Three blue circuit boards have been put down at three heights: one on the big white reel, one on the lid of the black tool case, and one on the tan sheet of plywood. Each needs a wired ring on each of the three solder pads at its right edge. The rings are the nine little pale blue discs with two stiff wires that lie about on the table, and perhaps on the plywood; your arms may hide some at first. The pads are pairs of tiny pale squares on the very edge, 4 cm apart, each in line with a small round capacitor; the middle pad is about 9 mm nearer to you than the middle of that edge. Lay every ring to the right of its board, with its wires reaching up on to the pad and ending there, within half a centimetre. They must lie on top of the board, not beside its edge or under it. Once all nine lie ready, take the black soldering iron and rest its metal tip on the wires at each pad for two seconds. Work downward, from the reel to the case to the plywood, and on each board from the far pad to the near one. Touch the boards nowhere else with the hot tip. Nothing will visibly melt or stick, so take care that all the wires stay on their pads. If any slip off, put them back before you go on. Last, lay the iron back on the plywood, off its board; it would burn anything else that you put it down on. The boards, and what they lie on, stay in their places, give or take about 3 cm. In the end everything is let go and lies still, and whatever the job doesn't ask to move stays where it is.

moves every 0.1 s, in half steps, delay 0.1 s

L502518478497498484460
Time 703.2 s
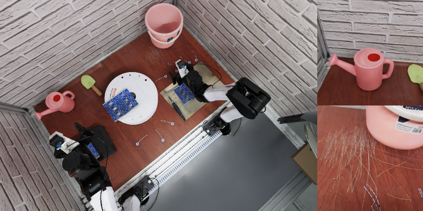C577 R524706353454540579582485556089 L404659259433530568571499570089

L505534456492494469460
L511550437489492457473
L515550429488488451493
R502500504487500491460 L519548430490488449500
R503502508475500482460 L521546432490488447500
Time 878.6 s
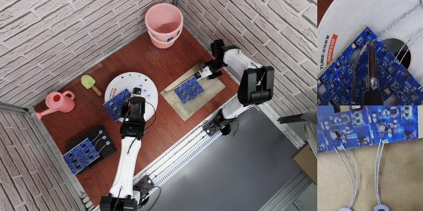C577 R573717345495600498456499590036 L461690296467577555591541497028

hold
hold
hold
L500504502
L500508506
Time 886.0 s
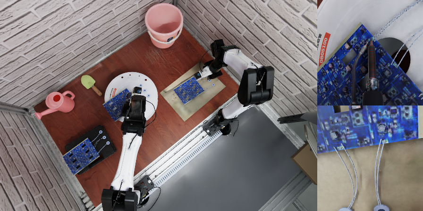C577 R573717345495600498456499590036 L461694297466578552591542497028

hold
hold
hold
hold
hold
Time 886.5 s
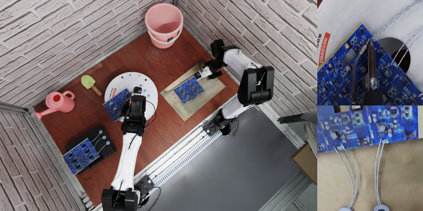C577 R573717345495600498456499590036 L461694297466578552591542497028

hold
L500478496504502498490
L500456496510502497490
L500456496510502497490
L502458496510502499490
L502458498510502499490
L502458500510500499490
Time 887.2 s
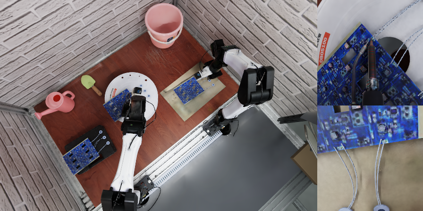C577 R573717345495600498456499590036 L461694297466578552591541497028

L500460500510500499490
L500458500510500499490
L498460502512500499490
L499464508512500501490
L499472514512500501490
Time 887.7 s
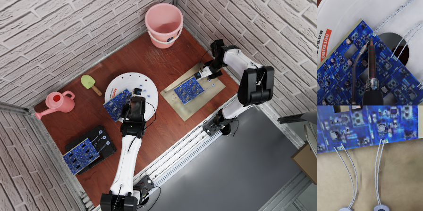C577 R573717345495600498456499590036 L461691295467579552591541496028

L499482514510500501490
L499488514508500501490
L499490512506500502490
L499492508
L498494506
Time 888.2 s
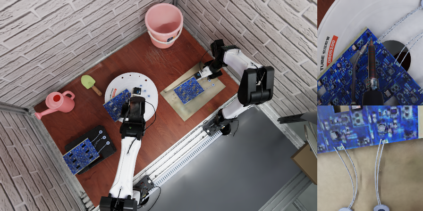C577 R573717345495600498456499590036 L461689296467577555591541498028

L498496504
L498498502
L498498502
hold
hold
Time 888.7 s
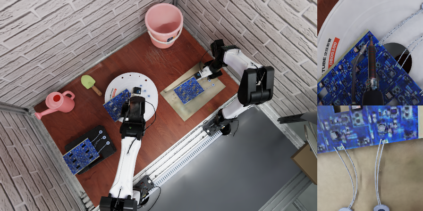C577 R573717345495600498456499590036 L461689296467576556591541498028

L516500493502492500490
L533500484502484498490
L544502475502476498490
L546504469502472496490
L524506472500476496490
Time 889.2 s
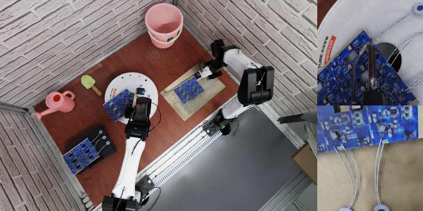C577 R573717345495600498456499590036 L466688295464575556591541503028

L512508473500474498490
L510512473498476498490
L512510475498478500490
L517512479496482500490
L507522483492486501490
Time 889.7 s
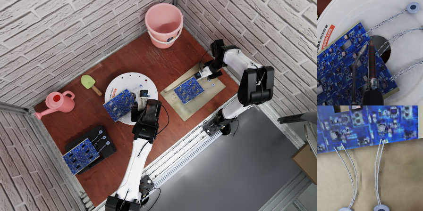C577 R573717345495600498456499590036 L471687292460574554591540514028

L499530486490488503490
L495538488486492503490
L497534490488494503490
L497530490488496503490
L497528492490496503490
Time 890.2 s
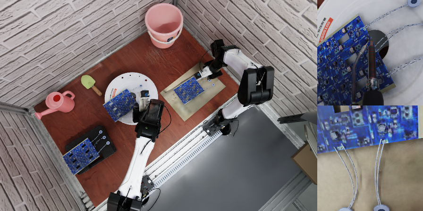C577 R573717345495600498456499590036 L472689291457575551590540517028

L497524492490496503490
L497524492490496503490
L497522490492496503490
L497520492492496503490
L497518490492496503490
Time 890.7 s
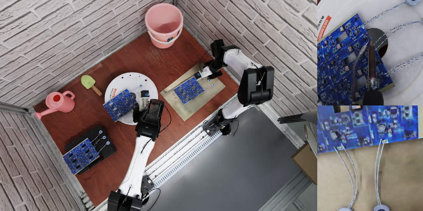C577 R573717345495600498456499590036 L472690291457575550590540517028

L497518492492498503490
L500512494
L500504496
hold
hold
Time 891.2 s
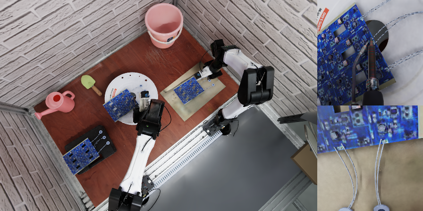C577 R573717345495600498456499590036 L471692290456576547589541517028

hold
hold
L500500498
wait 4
L500502498
L500506498498500500490
L500508498
L500512498
L500512498
L500514498496500500490
L500516498
L500516498
L500518498
L500518498
L500518498
L500518498
L500518498
L500516498
L500510500
L500504502
hold
